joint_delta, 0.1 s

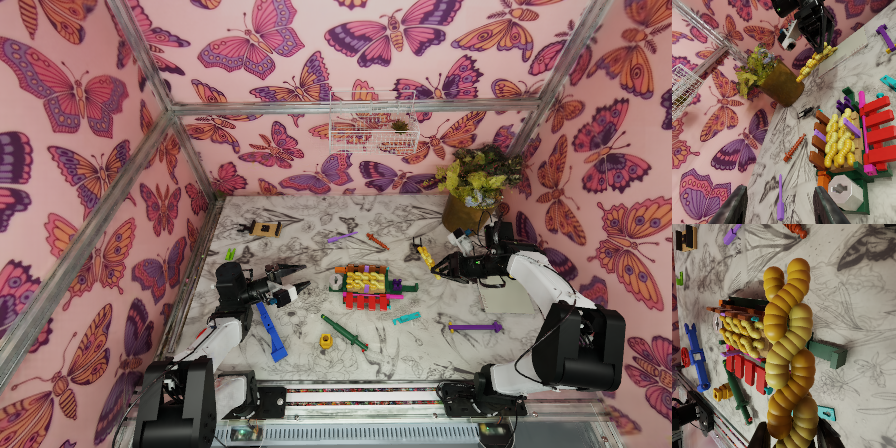R joints -8 85 58 -49 -44 -1, 301 -225 142, 27 67 -69, 8 -73 -68, 26. L joints 2 67 20 35 69 60, 261 156 200, 38 -92 -7, -63 -21 -75, 45. Camera -120 61 885, 63 1 -78, -1 -100 -2

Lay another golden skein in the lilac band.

R550463466555400600474 L488537508578516558501
